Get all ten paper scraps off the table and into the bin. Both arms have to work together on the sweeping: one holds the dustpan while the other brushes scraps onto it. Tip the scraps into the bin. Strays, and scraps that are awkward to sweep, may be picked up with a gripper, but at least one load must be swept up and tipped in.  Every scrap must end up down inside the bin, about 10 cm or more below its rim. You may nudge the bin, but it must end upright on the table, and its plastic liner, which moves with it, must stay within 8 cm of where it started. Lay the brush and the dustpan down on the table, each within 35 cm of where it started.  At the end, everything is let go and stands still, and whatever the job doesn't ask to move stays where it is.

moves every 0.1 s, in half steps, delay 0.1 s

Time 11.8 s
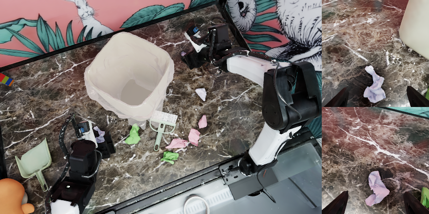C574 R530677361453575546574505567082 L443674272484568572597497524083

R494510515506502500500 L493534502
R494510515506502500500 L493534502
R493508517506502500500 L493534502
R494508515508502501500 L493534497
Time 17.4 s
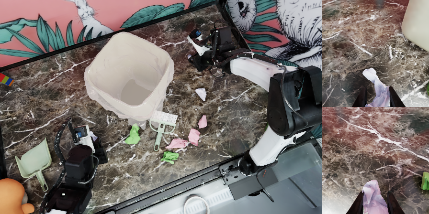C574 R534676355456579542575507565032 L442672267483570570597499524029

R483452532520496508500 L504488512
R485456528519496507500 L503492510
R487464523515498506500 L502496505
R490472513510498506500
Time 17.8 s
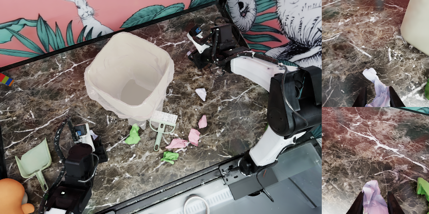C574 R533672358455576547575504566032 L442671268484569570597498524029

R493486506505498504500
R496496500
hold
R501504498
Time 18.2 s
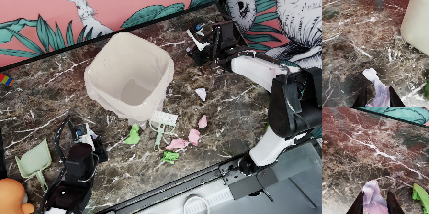C574 R532670359453574548574503567032 L442670268484569570597498525029

R501504498
R501504498
R501504498
R501504498
R501504498
R501504498
R501504498
R501506498
R501506498
R501506498
R501506498
R488476487 L506466502
R477448476497502497500 L511432504500502500500
R463406462 L517390505501504498500
R450372452499504497500 L518370498498506499500
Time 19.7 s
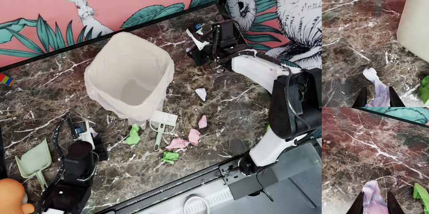C574 R529665357453575547573504568032 L444660272485567573597497523029

R448360447497508497500 L515378489491506501500
R455370444491510494500 L514394480485506500500
R463388440487512490500 L512422475480504501500
R469402436485514490500 L510442474480504503500
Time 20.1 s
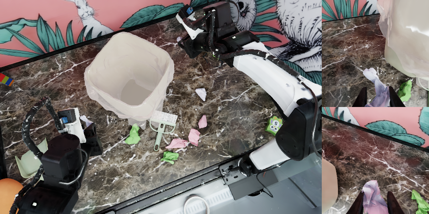C574 R517639351451572549572502569032 L448634274489563577598495519029

R476420441485514490500 L506474474480504503500
R484432447485514490500 L503490475481502503500
R490440453487514490500 L500496478484500502500
R490444460487514489500 L503490486489502502500
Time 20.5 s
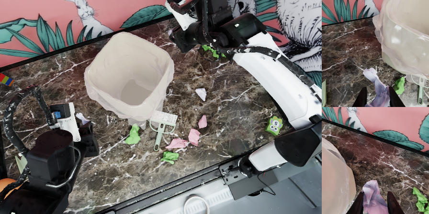C574 R510622344452574548573503568032 L449628273489567573598497517029

R482458459487512489500 L502484490491500501500
R476474458485512488500 L504480491494500500500
R470498452482512485500 L505480493494502500500
R464506449482514485500 L504482495494502500500
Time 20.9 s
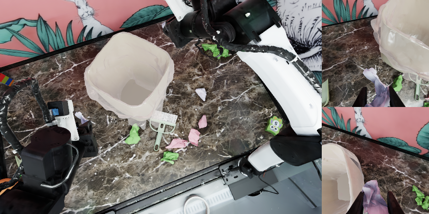C574 R504608337453574548574503568032 L450623273490568573599497516029

R460520448484516485500 L504486500494502500500
R458530449486516486500 L507488503491502501500
R458550454486516486500 L510490506492504499500
R455562461490516487500 L512490509494504500500
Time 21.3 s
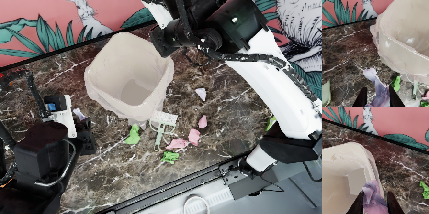C574 R494608326456578544575504567032 L451618275490568573599497516029

R454570465492516488500 L512492509494504500500
R451576466494516489500 L515492512494506500500
R446576468497514490500 L515492517494506500500
R442576473498514493500 L515494517494508498500
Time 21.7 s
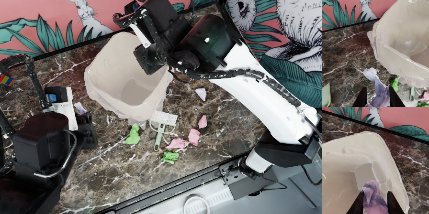C574 R488614318460582541576504565032 L452615278491568572599497515029

R440572477500514494500 L517494517494508498500
R443568480502514494500 L519494516494510498500
R462552494504514495538 L519492518496510500500
R481538505504514495538 L521494517496510500500
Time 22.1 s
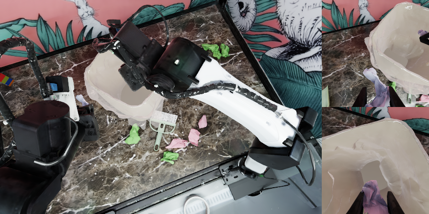C574 R479622311461583540576504565048 L454613282492568573599496514029

R493526517503514497522 L522494520494510500500
R497524518503512497500 L522492521494512500500
R496524516503510497500 L525486529494512500500
R496524516504508495500 L527484534494514500500
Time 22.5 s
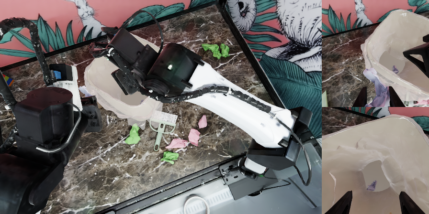C574 R478622312462582542578504562069 L457609288495568573599496511028

R514514514504506495500 L535478544494516500500
R531502510503504497500 L539478548492518499500
R555478507 L541490548491520501500
R574446503507502505500 L543506545489522502500
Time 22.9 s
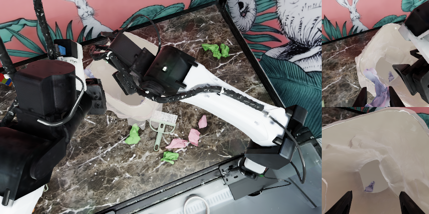C574 R480628312467585542580500561069 L462603297499567574600495506028

R588418505509500510500 L543534538484524502500
R592410500509498510500 L546550535483526504500
R590424494508496507500 L547568533481528503500
R590448490504494501500 L548576532483530504500
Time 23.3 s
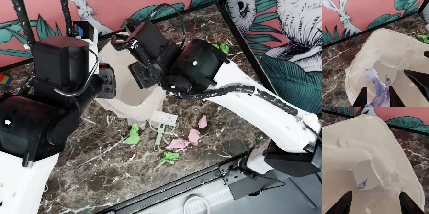C574 R493616315464580549582502557069 L467608305504572570600497498028

R592474484501492498505 L547576533484530502500
R592484484499492497505 L549574539489530502500
R591496482500494500500 L547568538489530500500
R588500483501494503500 L544560535492528499500
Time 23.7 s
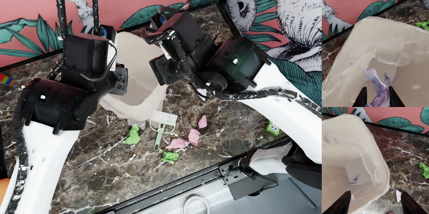C574 R509615315467581549583501555074 L473622311510578561599499485028

R579512484503492503500 L534534522496520499538
R570516491506492507500 L523510511501514498538
R554528493507492509500 L515494506503510497522
R545536496507492509500 L511494504503508497500
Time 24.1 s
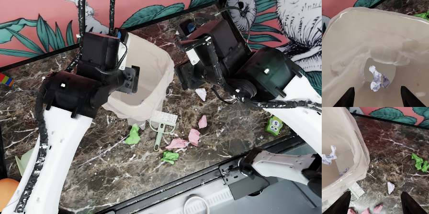C574 R522621314468581549584500554074 L476625312512579560598499481065

R533544498509492510500 L510498502501508496500
R525548501509492510500 L508500501501506496500
R521552502511492511500 L504492480501508496500
R518550503513492511500 L499482459501508498500
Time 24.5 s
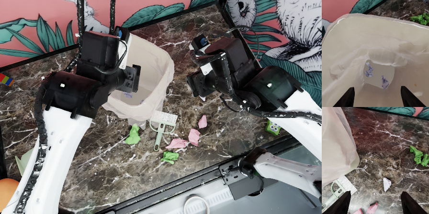C574 R530634313469581550585500553074 L477625313515578561598498478065

R519550505513492511500 L493470431501510498500
R519548507513492511500 L490448415506512496500
R518548509515492512500 L490438406506512496500
R516548508515492512500 L492444405506512496500
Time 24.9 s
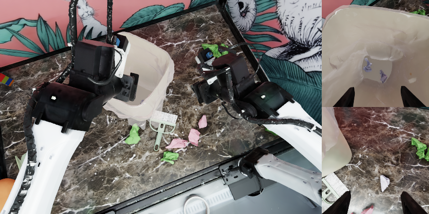C574 R536647313469580551586500551074 L475620303518577561596498474065

R514548508515492512500 L494458405503512497500
R512542509515492512500 L497482402498514499526
R511538511515492512500 L501492404496514500526
R509532510515492512500 L507508404496514500514
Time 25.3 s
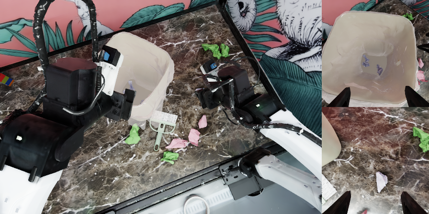C574 R541660313469580552586501550074 L475612290524574563595497468090

R506526511513492511500 L514520404496514500500
R503520510513490510500 L519534407496514499500
R501518509513490510500 L524536417501514498500
R502522507512490509500 L527542431503514497500
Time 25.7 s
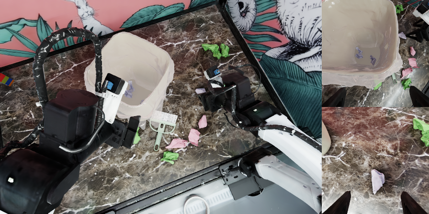C574 R545667313468578554587501550074 L478616275528575559592497460091

R504526506510490508500 L531546443504514495500
R497514507508490507500 L534554457504512495500
R491504505508490507500 L537562465506512496500
R485490505509490506500 L539568472506510496500
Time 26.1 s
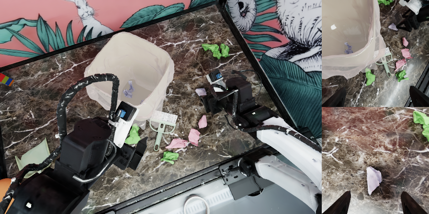C574 R547672314467576555587502550074 L483626266534575557587497451091

R488490504507492505500 L537568476507510494500
R489492500505492504500 L537564482509510493500
R492494499503492503500 L536564484509508493500
R493496497503492503500 L539562483509508493500
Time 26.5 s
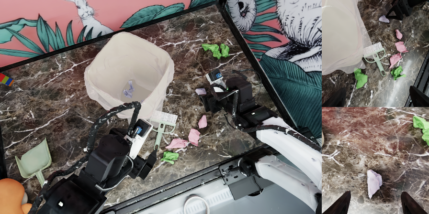C574 R546671314465575556586502552074 L490640260540575553582497443091

R494498498 L539562483509508493500
R496498499 L538562485509508493500
R498496499 L536562484509508493500
R500494500 L538564485510508491500
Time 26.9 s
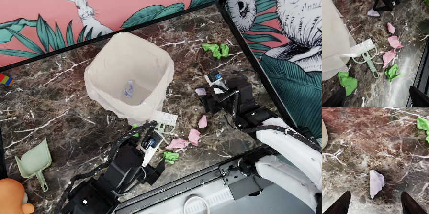C574 R545671314463574556584502554074 L497652255546573551577497436091

R502496501 L537566487509508493500
L526548495507502494500
L523542496506502496500
L520536497507500494500
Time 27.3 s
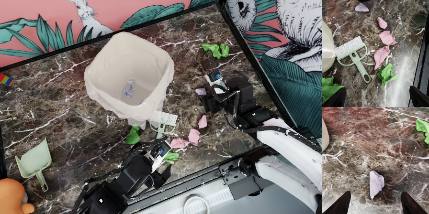C574 R545671314462573557584502553074 L501660253550571550573497431091

L518544492504502495500
L512542492
L509534495501500498500
L509526495
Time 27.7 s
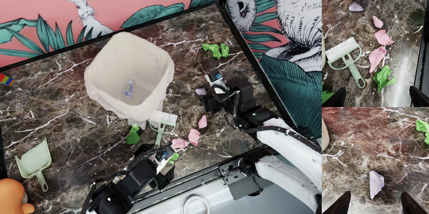C574 R545671314462573557584502553074 L504665251552569549570497429091

L505528493
L503530493500498500500
L500530494
L498530493500498500500
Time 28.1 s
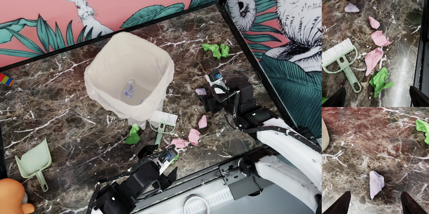C574 R545671314462573557584502553074 L506667251554569549569498428091

L498530493
L497526492
L495520496
L493516497
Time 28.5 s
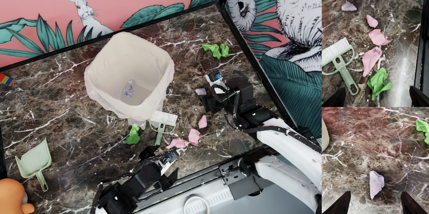C574 R545671314462573557584502553074 L507669250555568549568498427091

L491516496
L489516496
L489518496497496503500
L489516496
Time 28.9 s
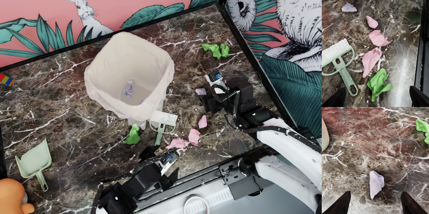C574 R545671314462573557584502553074 L507670250554568549569498428091

L493510497
L496504499
hold
hold
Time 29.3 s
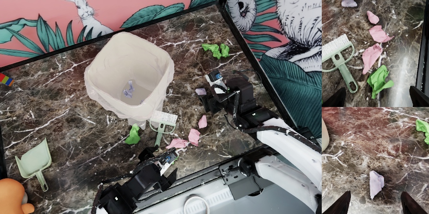C574 R545671314462573557584502553074 L506671249553569549570498428091

hold
R495528513 L508522501501490498495
R489554528 L517546500501482498495
R489552528 L515546500500482500493
R485538533506502502500 L513544511501476498500
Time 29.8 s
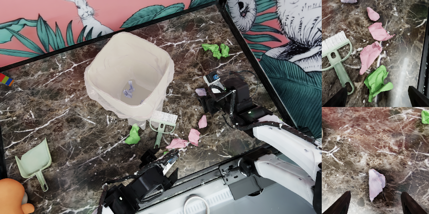C574 R546681314465578551585503553074 L508678248549571550573498431085

R480520541515500506500 L513534527505470493500
R480522540515500506500 L513534527505476493500
R484524530513500505500 L509534521504484495500
R486508525513500505500 L506516517507490494500
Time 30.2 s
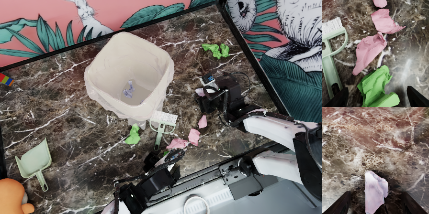C574 R544686318464577553585503553074 L509685250544571555580498439083

R492506516509500504500 L506506513507494494500
R495508507504502501495 L505500509506496496495
R499508502502502501495 L504498506503498497495
R500508500500502500490 L501500503503498499490
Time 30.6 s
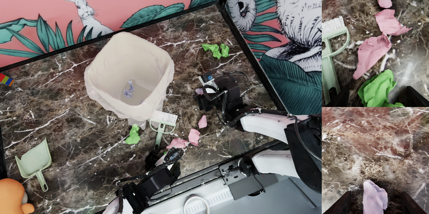C574 R543686320462573556585502553070 L510686252544569558581497441079

R501508498498500499490 L499502502500500500490
R500508500498500499490 L497504501499500502490
R500508500499502497490 L498504499499500502490
R501508498499502497490 L498504499499500502490
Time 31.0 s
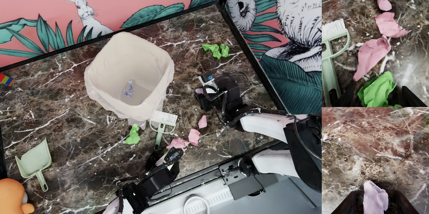C574 R543686320462573557584503554055 L510686252545568558581497441064

R503508497497502497490 L498502499499500502490
R503508497497502497490 L498502499499500502490
R504508495497500497490 L498502499499500502490
R504508495497500497490 L498502499499500502490
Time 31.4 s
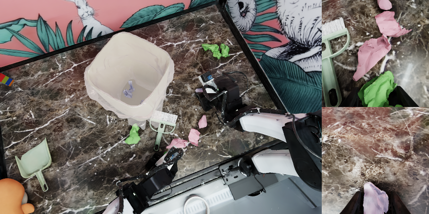C574 R542686320462572557585503553038 L510686252545568558581497441047

R504508495497500497490 L498502499499500502490
R504508495496500499490 L498502499499500502490
R504508495496500499490 L498502499499500502490
R504508495496500499490 L500500500499500502495
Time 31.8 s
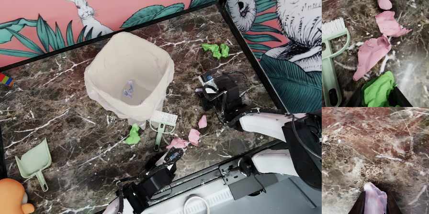C574 R542686320462572557585503553025 L510686252544568558581497441042

R504508495497500497490 L500500500500500500495
R504508495497500497490 L500500500500500500495
R504508495497502497490 L502498501500500500505
R504508495496502499495
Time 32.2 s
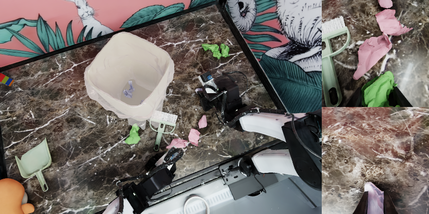C574 R542686321461572557585503553021 L510686252544569558581497442042

R504506495496502499495
R510494487497500497495 L496486494
R515482478497500497505 L490474487
R517456472 L486448482
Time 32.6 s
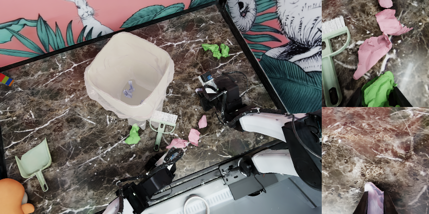C574 R543686319463574556585502553021 L509686251543570557581498442042

R515430474 L485424479
R507410481 L483416478
R507402488505498504500 L483418478
R501424498505498504500 L486446486
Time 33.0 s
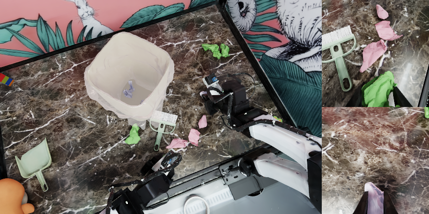C574 R546677314464575555585502552021 L507673248545568558581497441042

R499450504505498504500 L491472490
R494472504 L494494493
R492472510507496505500 L497496497
R489466517510496506500 L504488501
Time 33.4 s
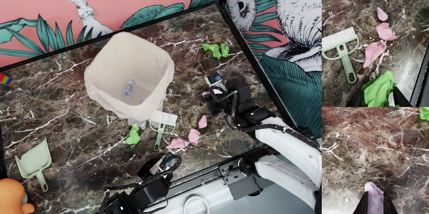C574 R547675312466578552585503552020 L506672247543570557581498441042

R488462521512496507500 L506486502
R488462521514498508500 L507484505502500494500
R489468517512498507500 L507484505504500495500
R491478512509498506500 L505486504
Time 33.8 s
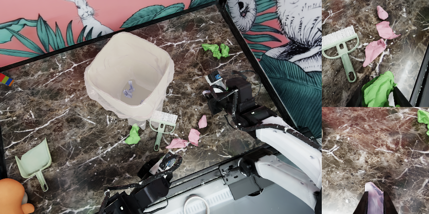C574 R547673313465576555585502552020 L506671247543570557581498441042

R492486510505498504500 L504490501
R493490508505498504500 L504494501
R494494504 L504496501
hold
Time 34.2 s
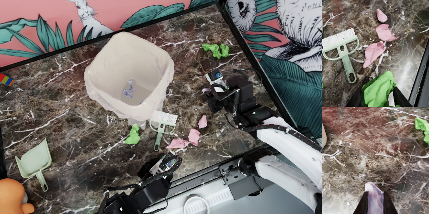C574 R546671315463574556585502553020 L506670247544569558581498441042

hold
R501504498
R501504496
R501504496
